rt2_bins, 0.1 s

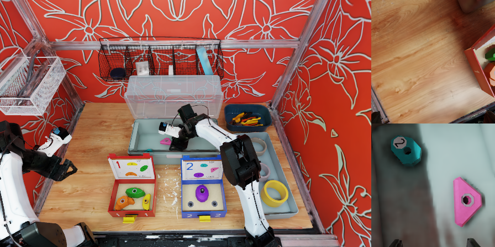R 421 11 77, 13 57 -81, 98 -19 2, 55. L 211 370 255, 38 -17 -91, -42 -91 -1, 96. Camera -132 -56 877, 64 1 -76, 0 -100 -1

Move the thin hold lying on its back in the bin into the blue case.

0 128 127 127 128 128 128 107 128 128 128 128 128 128 0
